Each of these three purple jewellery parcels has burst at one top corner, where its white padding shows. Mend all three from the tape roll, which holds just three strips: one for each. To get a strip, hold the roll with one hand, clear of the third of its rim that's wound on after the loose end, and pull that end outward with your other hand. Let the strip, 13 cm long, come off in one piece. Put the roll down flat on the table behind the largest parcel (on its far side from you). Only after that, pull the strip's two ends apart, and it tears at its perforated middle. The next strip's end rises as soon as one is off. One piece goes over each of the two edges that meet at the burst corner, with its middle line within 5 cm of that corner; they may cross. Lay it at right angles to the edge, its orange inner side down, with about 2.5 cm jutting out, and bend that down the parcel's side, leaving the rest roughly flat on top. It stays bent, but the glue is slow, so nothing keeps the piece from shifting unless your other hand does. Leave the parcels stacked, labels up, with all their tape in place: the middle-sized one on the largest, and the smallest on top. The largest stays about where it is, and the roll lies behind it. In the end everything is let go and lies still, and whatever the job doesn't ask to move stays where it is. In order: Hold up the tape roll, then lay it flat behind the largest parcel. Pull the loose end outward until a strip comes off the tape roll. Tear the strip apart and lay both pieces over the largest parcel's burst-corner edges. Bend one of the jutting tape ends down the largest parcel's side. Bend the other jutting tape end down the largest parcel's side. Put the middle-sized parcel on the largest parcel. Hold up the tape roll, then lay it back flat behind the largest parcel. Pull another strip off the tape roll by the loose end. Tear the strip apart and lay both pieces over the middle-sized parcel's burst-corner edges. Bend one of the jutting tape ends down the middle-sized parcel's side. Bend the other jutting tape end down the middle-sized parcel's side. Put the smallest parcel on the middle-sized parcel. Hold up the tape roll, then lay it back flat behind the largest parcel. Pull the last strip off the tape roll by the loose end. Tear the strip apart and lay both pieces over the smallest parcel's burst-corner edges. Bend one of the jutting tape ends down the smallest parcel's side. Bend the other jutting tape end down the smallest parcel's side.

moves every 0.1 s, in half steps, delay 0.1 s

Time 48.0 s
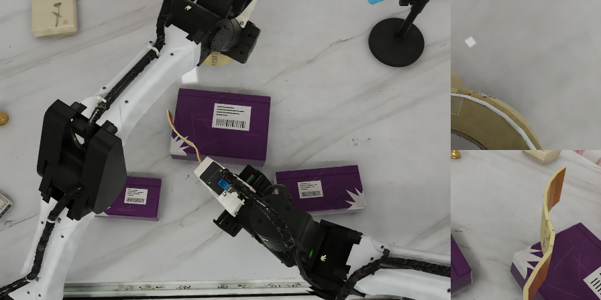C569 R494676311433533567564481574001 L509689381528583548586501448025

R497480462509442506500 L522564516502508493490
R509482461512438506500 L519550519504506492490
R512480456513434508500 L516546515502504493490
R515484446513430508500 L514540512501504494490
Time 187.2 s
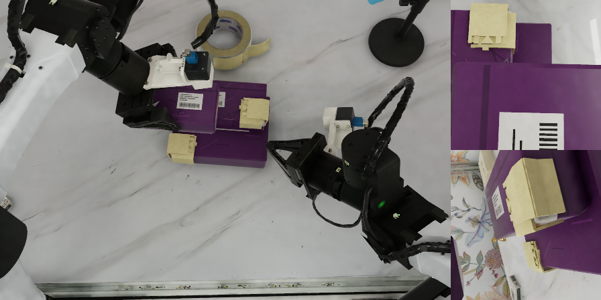C569 R519676322430543556534590473000 L485663335555583494491499400072

L524502539
L518504534
L519504539504500502490
L517506533
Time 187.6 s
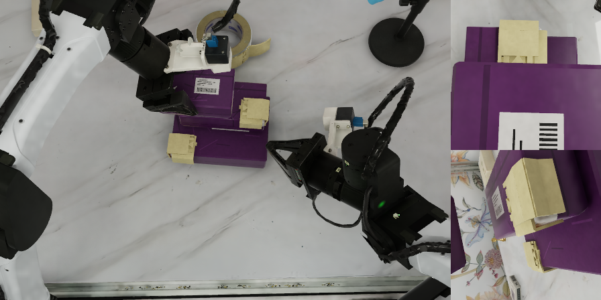C569 R519676322430543556534590473000 L491665341555583494491499400072

L513504528
L506496518
L501496512
L499500508
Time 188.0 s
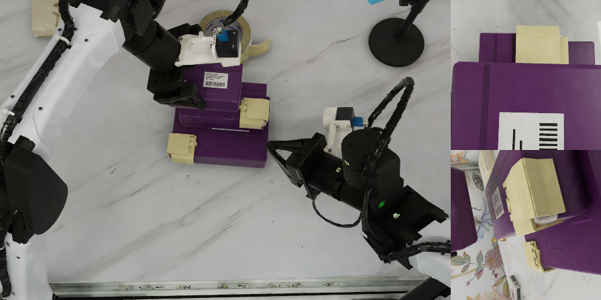C569 R519676322430543556534590473000 L494668345554584493490498400072

L498504507
L499510508
L499516508
L499510508
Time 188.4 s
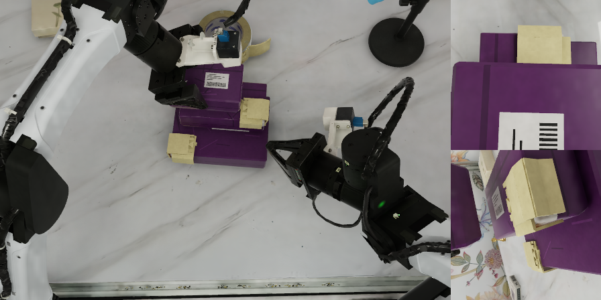C569 R519676322430543556534590473000 L494669345554584493491498400072

L498504507
L498500507
L495500506
L496498505
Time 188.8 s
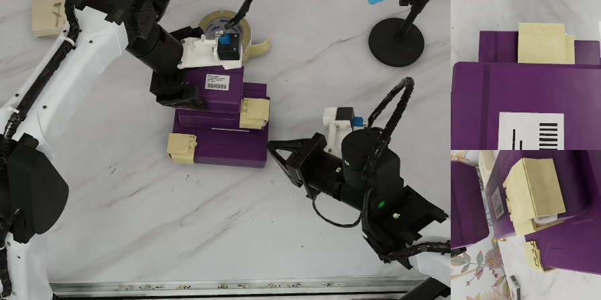C569 R519676322430543556534590473000 L494671346554584493491498400072

L496498505
L496496505
L495496504
L497496502
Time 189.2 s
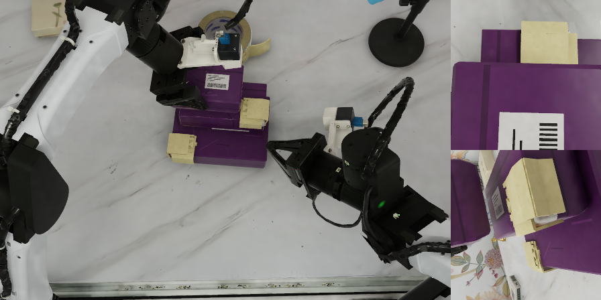C569 R519676322430543556534590473000 L494671346554584494491499400072

L498496501
L498496501
L498496501
L498496501
L500496500
L500496500
L500496500
L500496500
L500496500
L502496499
L500496500
L500496500
hold
L502496499
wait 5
L494508502
L488518507500498500490
L486530505
L488536504
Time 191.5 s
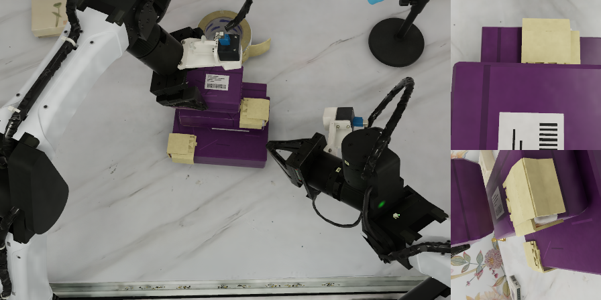C569 R519676322430543556534590473000 L494672346553584494491499400072

L489526506
L492512509506498498490
L493506508506498498524
L493506508504498499524
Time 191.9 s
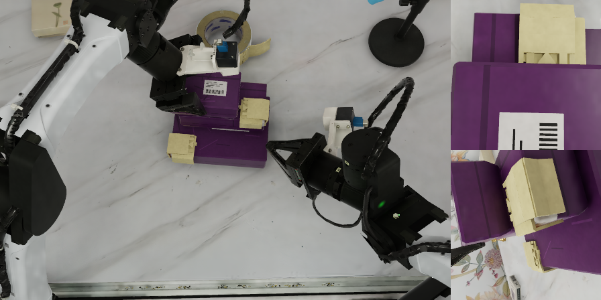C569 R519676322430543556534590473000 L493676346554584494491499400075

L492506506503498500517
L492506503
L491508502
L491508502
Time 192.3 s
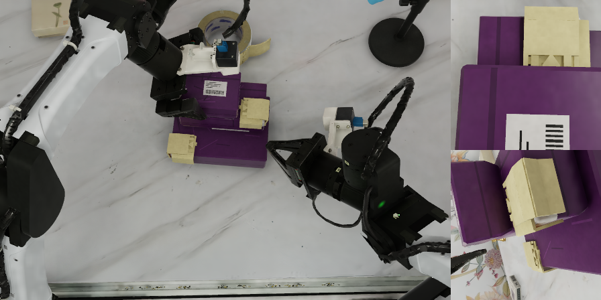C569 R519676322430543556534590473000 L494676346554584496491501400094

L488490501
L486472501
L476440501
L471412501
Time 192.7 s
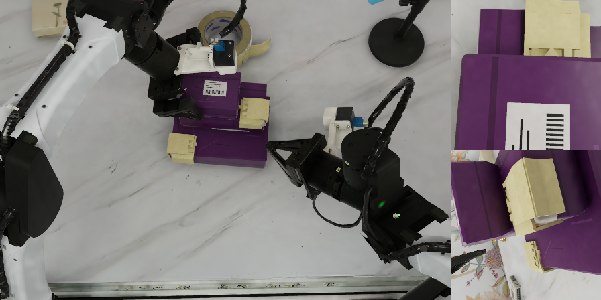C569 R519676322430543556534590473000 L492675347554584496492500400094

L470424497
L474458489492504503500
L485500479486504505500
L494514482486504505500
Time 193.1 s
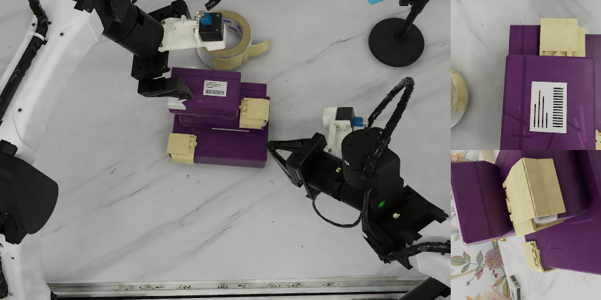C569 R519676322430543556534590473000 L488661349555583501493506400094

L499522488488504504500
L501522494490504503500
L502520496491502502500
L503520500493502500500
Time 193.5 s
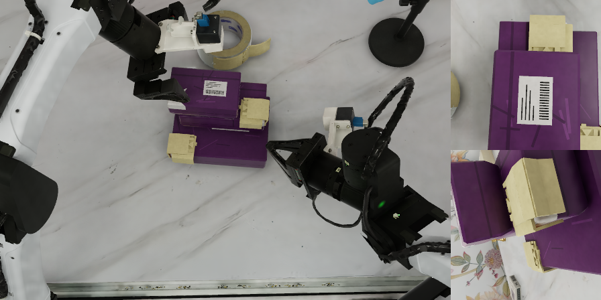C569 R519676322430543556534590473000 L487660347554584499493503400094

L503520500494502502500
L503516500
L503506500
hold
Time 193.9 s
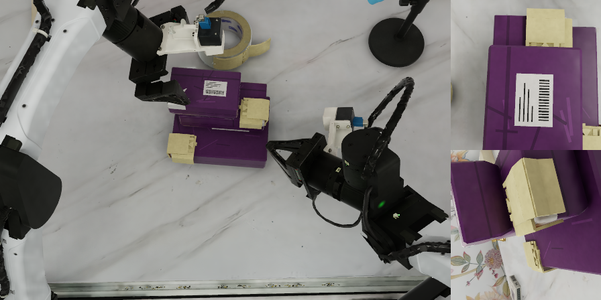C569 R519676322430543556534590473000 L487663347553585496492500400094

L502494499
L502496499
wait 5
R500492510492500503514 L503494508500492497500
R500484520485498506506 L503490518500484497500
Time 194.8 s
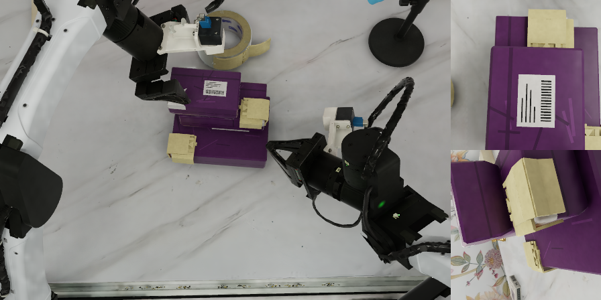C569 R519676322430543556534590473001 L488663347553584496492500400094

R496464538472496513506 L505484534499468496494
R491444552463492520500 L507476550500456493494
R483436555455490523509 L508474561503450490491
R481444549452486523506 L507476570503446490494
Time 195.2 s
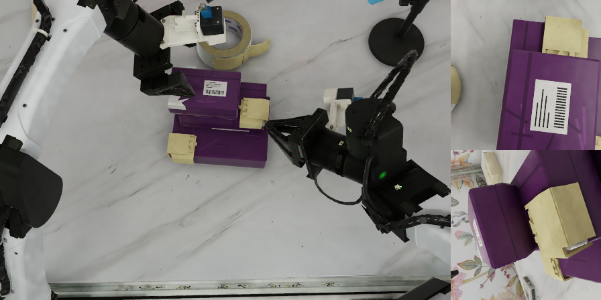C569 R518670330427544552529589465009 L489662350555583501504498400088

R484464529456486518500 L502482560504454492500
R486468528456486518506 L499488566505454494494
R487466532453486517506 L497494570506452495494
R490462537457488517500 L496500568505456496500
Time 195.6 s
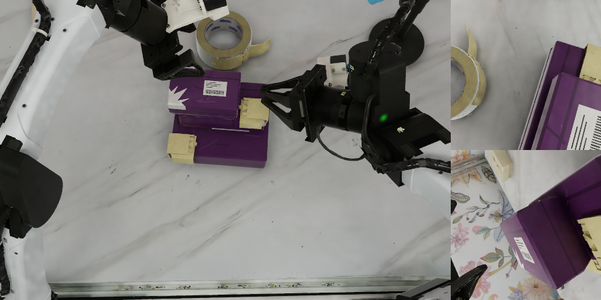C569 R515661341420545539522583449019 L491660358558581513525498403079

R492460543456488518506 L496510572505454496492
R491462542454486519506 L497516577505452496492
R492468536456488518500 L498524574506456498500
R491470539451486518506 L497538584506452498493
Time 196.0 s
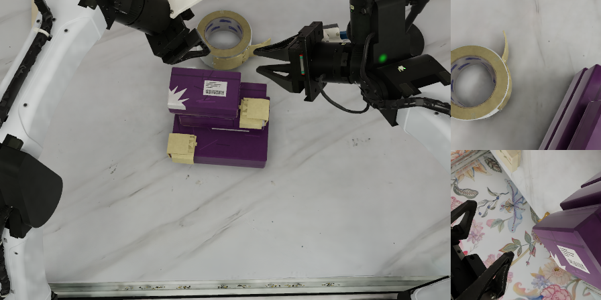C569 R513655350415544530519577440025 L491659365557579523540498409072

R493470540447486519506 L498550591506448498493
R495476531455488516500 L498544578506456498500
R499484523452488516500 L496550582508452497492
R498488511449486518500 L493546582509452498492
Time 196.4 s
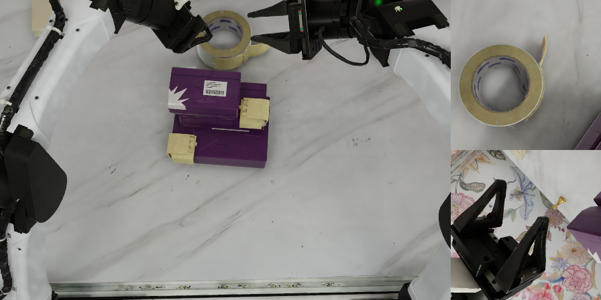C569 R511650361411541519516568429030 L490665374552579534557497418063

R498484514453488517500 L494542576510456497495
R500490507455488516500 L495542571510458497500
R503494498458490514500 L495538561509462498500
R502490496461490514500 L498532554510466500500
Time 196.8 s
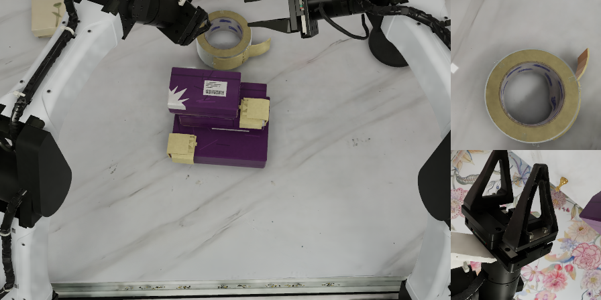C569 R510647366408537509516558420030 L489672382546578543571497430057

R504492492464492512500 L498528548510470500500
R505494494467494509500 L497526542510472500500
R507496492472496509500 L496522535507478500500
R507498492473496507500 L497522532507478500500
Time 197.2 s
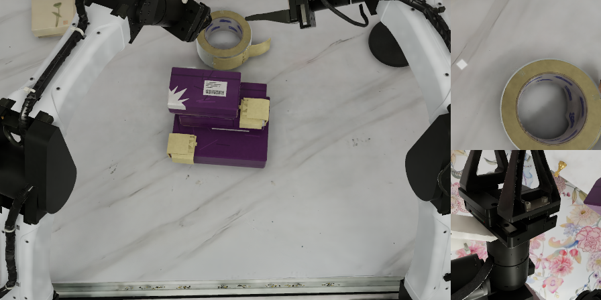C569 R509646367406534502517550415030 L489675386541577549578498438057

R507498492476496508500 L497522532507480500500
R506496495476496508500 L497522532507478500500
R508498494476496508500 L497524530507478500500
R508498494478498507500 L499524526506482501500
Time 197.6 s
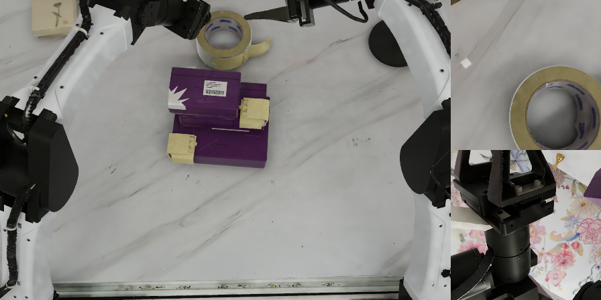C569 R508646367405533499517546413030 L488676389538576553582498443057

R510500493479498505500 L500520520506486501500
R510500493482498506500 L499514518506490501500
R511498494485498506500 L500510517507490502500
R511500494486498505500 L499510516507492502500
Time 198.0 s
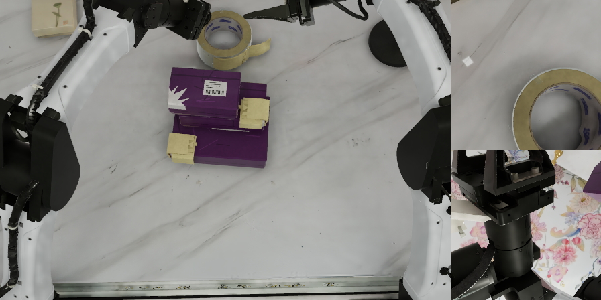C569 R508645367405532497517544412030 L488678389537576554584497446057

R509500496488500504500 L499510516507492502500
R505500496491500502500 L500510513504494502500
R499498496 L500508510
L499504506
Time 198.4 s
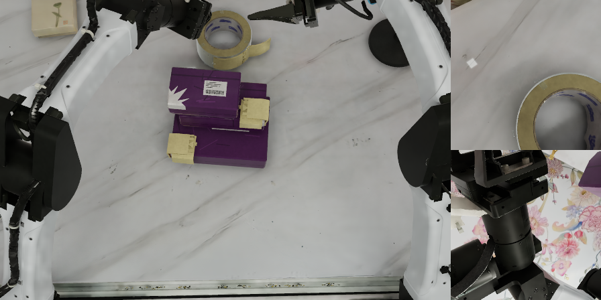C569 R510645367405530495517539409030 L488679391535575556585499448057

hold
L501492502
L502494499
L502494499
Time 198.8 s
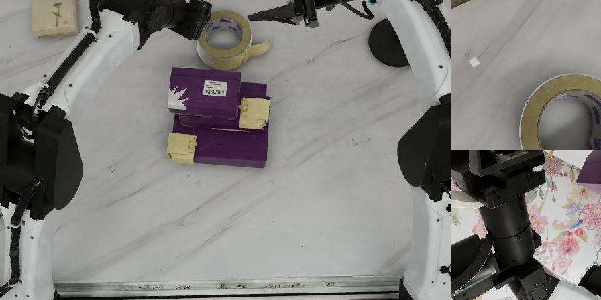C569 R510645366405530495517538409030 L488680391534575556586500449057

L502494499
L502494499
L502494499
L500494500
L500494500
L500494500
L500494500
L500494500
L500494500
L500496500
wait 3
L504520509
L510542517
L516568528
L522594536
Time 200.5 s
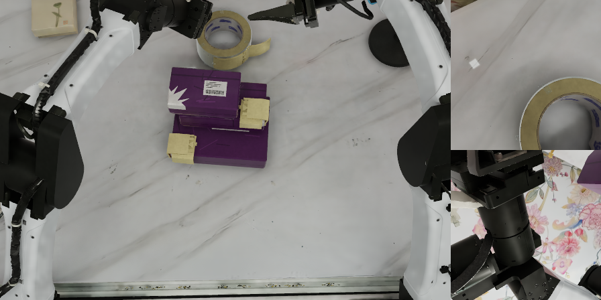C569 R510645367405530495517538409030 L489681393535575557586500448057

L521594535
L518584531
L515566531
L514546529508500497500
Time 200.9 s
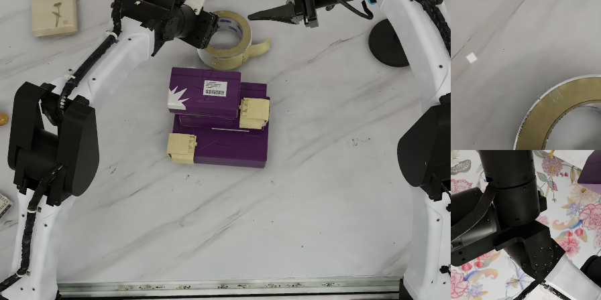C569 R510645367405530495517538409030 L491695396534577554585499448057

L512538526508498497500
L509528518
L506522511
L503518508502498499460
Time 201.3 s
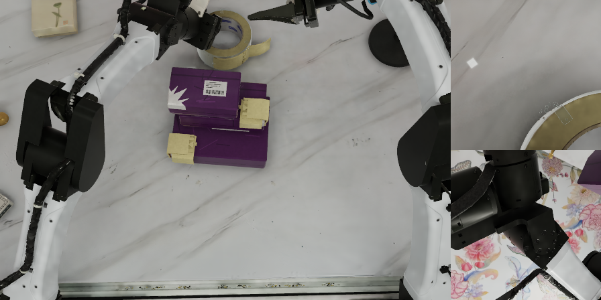C569 R510645367405530495517538409030 L493699398535575557585500448057

L502518506502498499460
L501520504500498500462
L499520506500498500478
L499520506500500500479
